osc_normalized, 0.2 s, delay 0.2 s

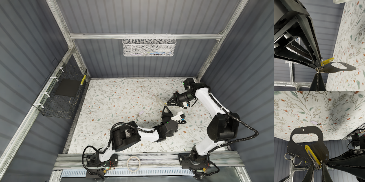R 320 -154 196, 2 73 -68, -99 8 6, 13. L 294 -129 189, 100 -8 -2, -3 -11 -99, 2. Camera -104 78 900, 61 -1 -79, -2 -100 0

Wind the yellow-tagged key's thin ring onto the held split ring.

[-0.009, -0.012, -0.011, 0.048, -0.005, -0.010, 0.71, 0.001, 0.001, -0.002, -0.221, 0.022, 0.008, 1.00]
